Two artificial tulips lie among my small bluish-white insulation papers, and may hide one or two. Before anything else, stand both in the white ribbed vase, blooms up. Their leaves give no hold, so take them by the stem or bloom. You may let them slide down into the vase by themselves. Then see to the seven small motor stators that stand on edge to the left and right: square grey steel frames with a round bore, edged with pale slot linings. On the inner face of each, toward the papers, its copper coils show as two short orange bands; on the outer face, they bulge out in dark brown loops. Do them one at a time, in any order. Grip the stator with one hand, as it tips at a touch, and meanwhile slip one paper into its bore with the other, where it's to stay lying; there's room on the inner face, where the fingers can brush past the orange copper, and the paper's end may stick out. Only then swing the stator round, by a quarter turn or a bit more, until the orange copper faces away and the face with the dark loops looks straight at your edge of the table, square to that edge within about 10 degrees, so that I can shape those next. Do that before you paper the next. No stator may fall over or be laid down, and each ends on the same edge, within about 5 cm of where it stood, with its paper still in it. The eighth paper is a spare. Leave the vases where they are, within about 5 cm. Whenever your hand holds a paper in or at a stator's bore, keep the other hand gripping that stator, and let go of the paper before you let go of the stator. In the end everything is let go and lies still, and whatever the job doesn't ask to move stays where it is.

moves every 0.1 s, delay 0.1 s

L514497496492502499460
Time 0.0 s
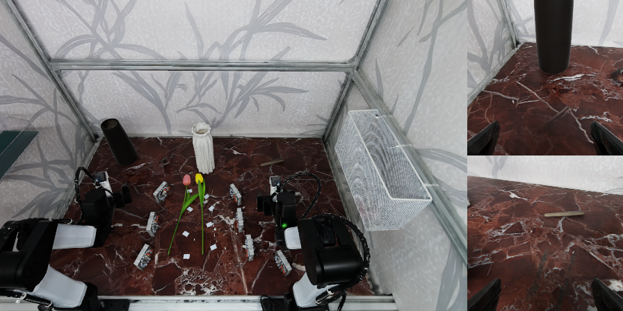C550 R535702375490542590599494514094 L384694375473535590596505527094

L528494491485504498460
L526491493487504498460
L527489493485503498468
L528502487478502499477
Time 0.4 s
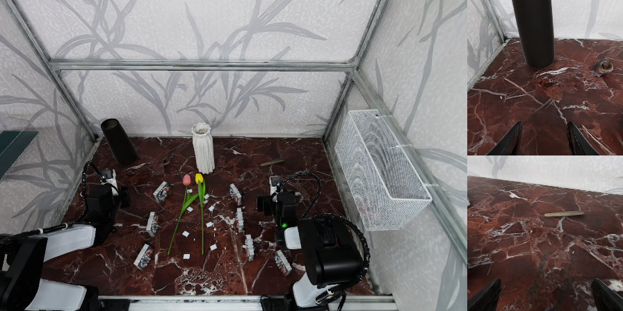C550 R535702375490542590599494514094 L392691373480544588598506520039

L536506482473503499493
L540502480473504498500
L536504478472503499500
L534507475470502499500
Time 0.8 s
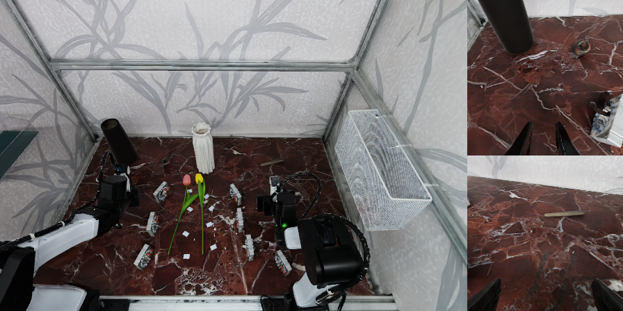C550 R535702375490542590599494514094 L407690370488565575599508509024

L534509474469502500500
L535512472468503500500
L536513470468504500500
L537511469468504499500
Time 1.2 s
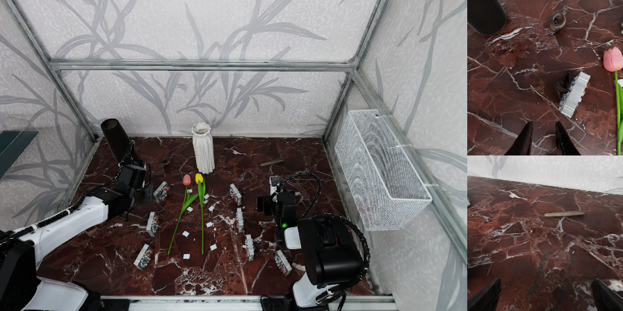C550 R535702375490542590599494514094 L420690366492582557600509501024

L537510470468504499500
L537509469469504499500
L536515469469504499500
L532519468470504500500
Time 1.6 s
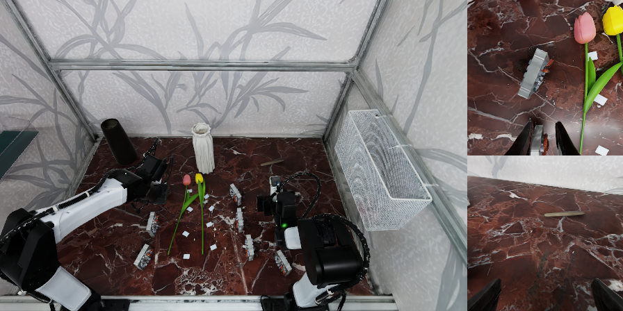C550 R535702375490542590599494514094 L435692362497594534599506492024

L523518472475503500500
L516518475480502501500
L512516479484501500500
L511515484487501500500
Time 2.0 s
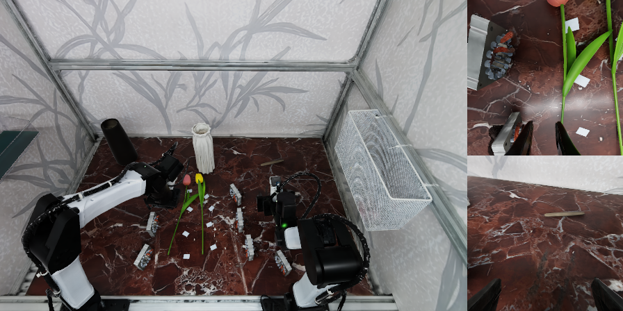C550 R535702375490542590599494514094 L442698357498599516599504487024

L509514486488501501500
L507511488490501501500
L506508489492500501500
L505506490492500501500
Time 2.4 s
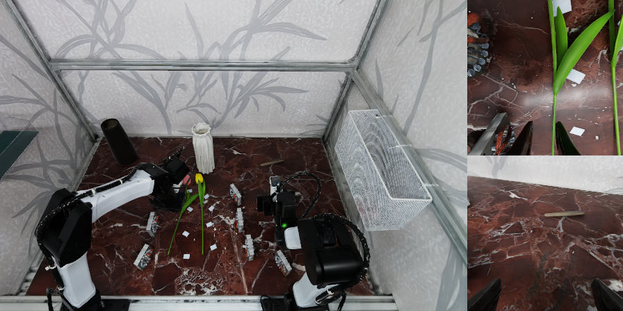C550 R535702375490542590599494514094 L445702355499600509599502485024

L505506490492500501500
L505507491492500501500
L504507490492500502500
L502505490493500502500
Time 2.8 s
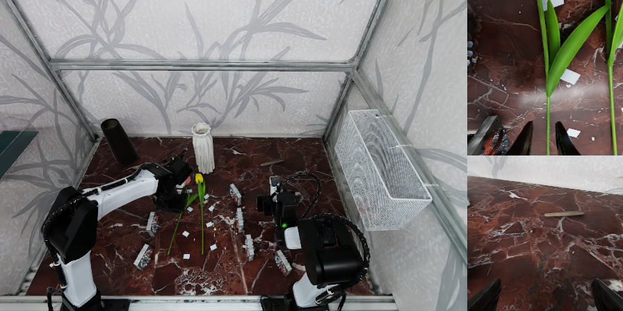C550 R535702375490542590599494514094 L447705355500600505599501484024

L500502491495500502500
L498500491495500502500
L497500492496500502500
L497500492496500502500
L497500492496500502500
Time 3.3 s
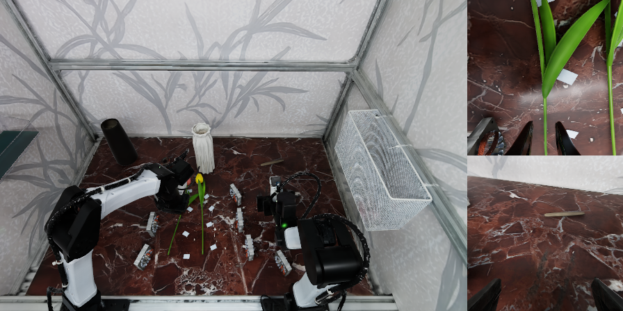C550 R535702375490542590599494514094 L448705354500600504599501484024

L498500493496500502500
L499500495497500502500
L500500497
L499501498
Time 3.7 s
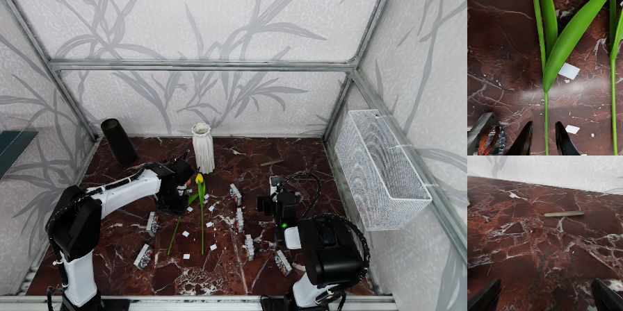C550 R535702375490542590599494514094 L447705353499600501599502484024

hold
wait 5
L500508501
L500514501
L500519500500501500500
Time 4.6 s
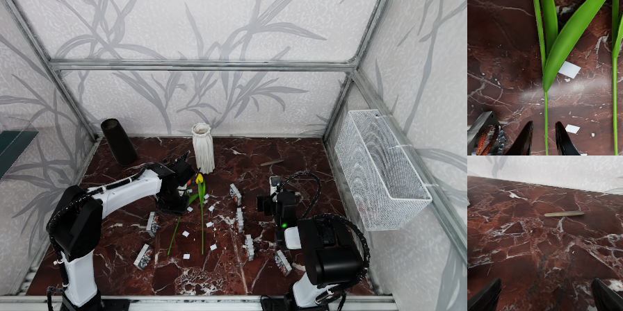C550 R535702375490542590599494514094 L447706353498600501599502484024

L500520499
L499518498
L499515499
L499514498
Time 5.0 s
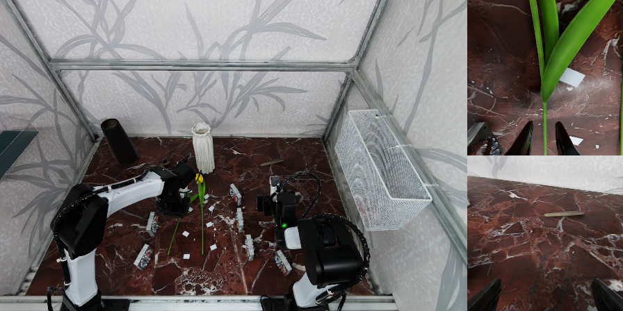C550 R535702375490542590599494514094 L448710353498600501599502484024

L499514498
L499515497
L499514497
L498511497
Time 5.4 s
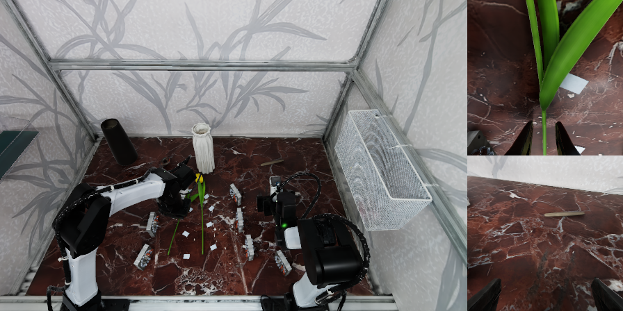C550 R535702375490542590599494514094 L448713353498600501599502484024

L498508497
L498506497
L498506497
L498506496
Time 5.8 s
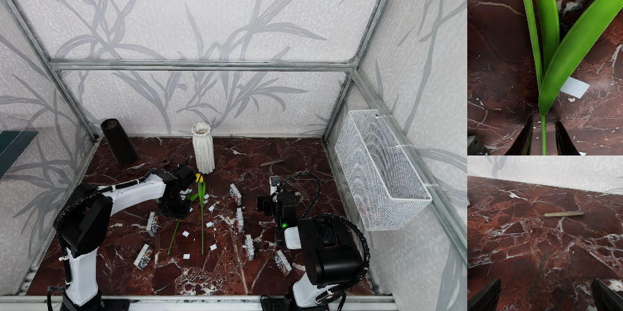C550 R535702375490542590599494514094 L448714353498600501599502484024

L498505497
L499503498
L499502499
L499502499
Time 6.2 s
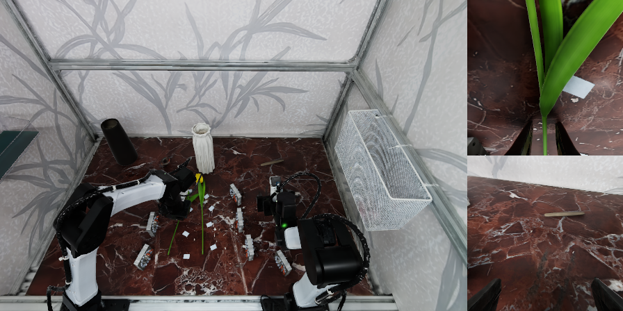C550 R535702375490542590599494514094 L447714353498600501599502484024

L499502499
L499502499
L499502499
L499502499
L499502499
L499502499
L499502499
L499502499
R500500500500500500460 L499502499500501500475
R500500500500500500460 L499502499500501500475
R500500500500500500460 L498502498499501500491
R500500500500500500469 L498502498
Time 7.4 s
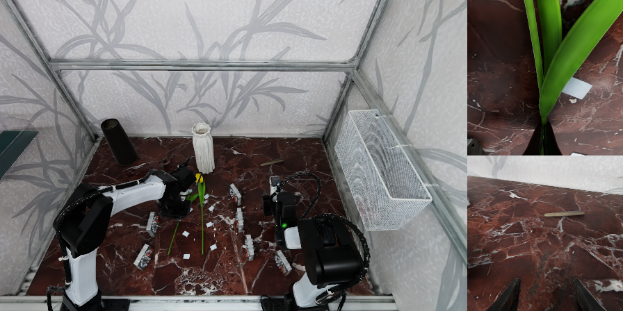C550 R535702375490542590599494514045 L448714353499600501599501483002

R500500500500500500478 L498502498
R500500500500500500493 L499502497
L499502497
L499502497
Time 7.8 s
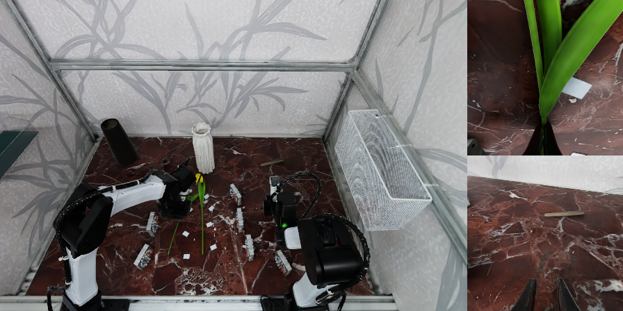C550 R535702375490542590599494514023 L448714353499600501598501483002

L499502497
L499502498
L499502498
L499502498
L499502497
L499487495502501499498
L500472493505501497498
L499468493505501497498
L503454498510502495498
L505443502514503492498
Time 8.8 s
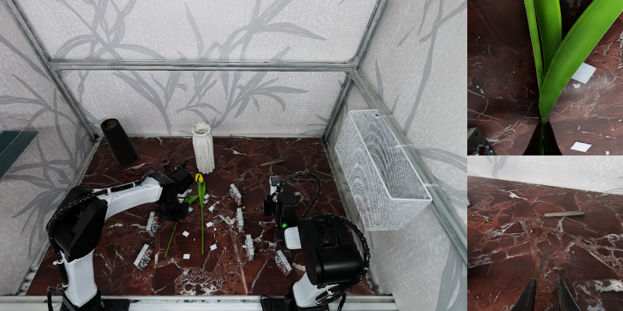C550 R535702375490542590599494514023 L447711350500600503598500482002

L503440500515503492498
L502438501516504491498
L502440502517504491498
L501443501517505492498
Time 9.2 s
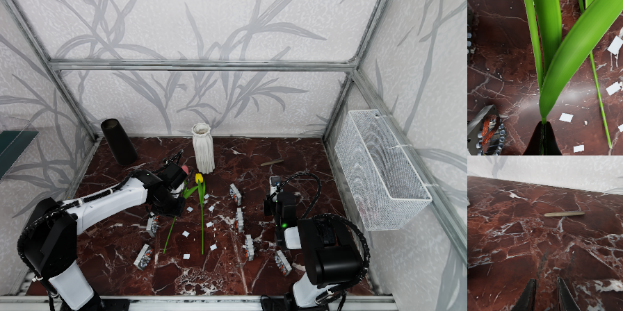C550 R535702375490542590599494514023 L447696350510598517598494479002

L501442502518505491498
L502440503519505491498
L503440504520505490498
L503438507521505490498
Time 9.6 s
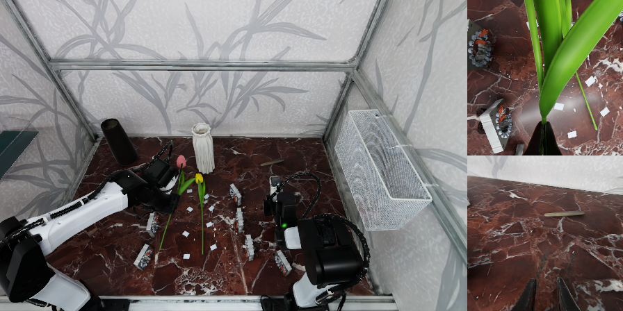C550 R535702375490542590599494514023 L447682348518594529596490473002

L504438509521505489498
L504439512521505489498
L505437517522505488498
L506433521524505487498
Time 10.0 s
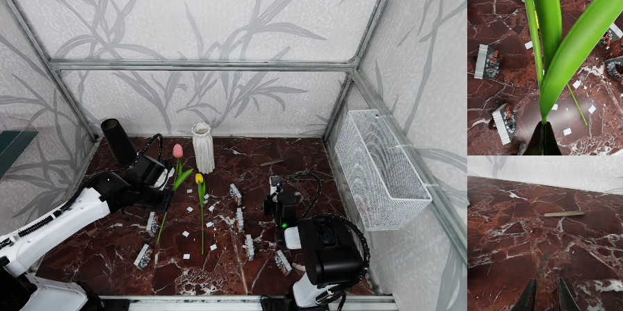C550 R535702375490542590599494514023 L447671348526588540594487467002

L506431524524505486498
R483487495492500499500 L508421533528506484498
R483487495492501499500 L509430528524505485498
R470471492486501499500 L509423534527506484498
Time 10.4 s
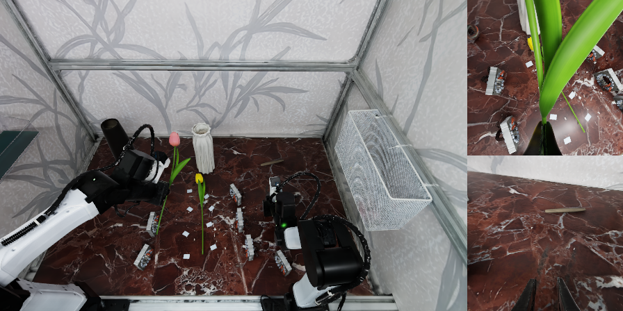C550 R531701373488547588598494516023 L446661354534579551592485463002

R472476492484504499500 L509424536527506484498
R482489491485505499500 L508431531524505486498
R485501486483506498500 L509431533525505486498
R487509483480507497500 L510433535524506487498
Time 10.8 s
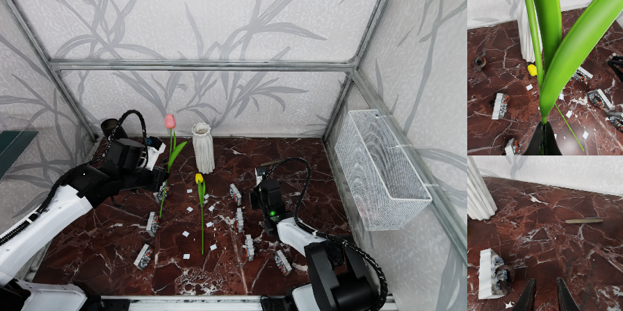C550 R521693373486553584598496518023 L447653361541570558589482459002

R489501489484506498500 L509438532522505488498
R482495491486505499500 L508436537523505488498
R482501489484506498500 L509435538524506488498
R477505486481505497500 L508431544526507487498
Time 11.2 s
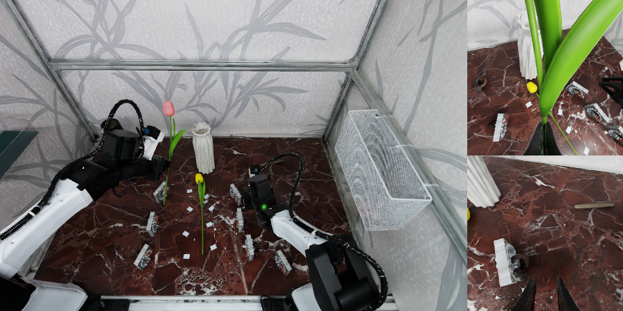C550 R515693370489567573599498516023 L448646370548561564587480454002

R484504489486504497500 L507437534523506489498
R495503491490505497500 L507441523521505490498
R494503490489506497500 L508437523522506490498
R483501490486505497500 L507431533525506489498
